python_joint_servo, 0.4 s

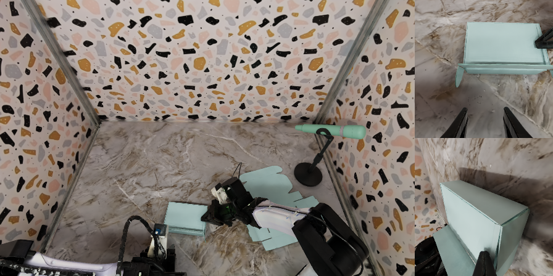R joints 37 95 41 0 -38 53, 224 -7 53, 1 77 -64, -4 -64 -77, 0. L joints -89 70 37 -50 -43 -83, 113 114 87, 69 -8 -72, -8 -100 4, 38. Camera -74 -29 859, 65 2 -76, 2 -100 -1
right.servo_j([0.654, 1.661, 0.724, 0.004, -0.658, 0.923])
right.gripper.move(0.000)
left.servo_j([-1.561, 1.225, 0.653, -0.878, -0.755, -1.452])
left.gripper.move(0.038)

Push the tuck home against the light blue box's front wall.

right.servo_j([0.653, 1.671, 0.715, -0.017, -0.656, 0.919])
left.servo_j([-1.537, 1.151, 0.603, -0.900, -0.814, -1.419])
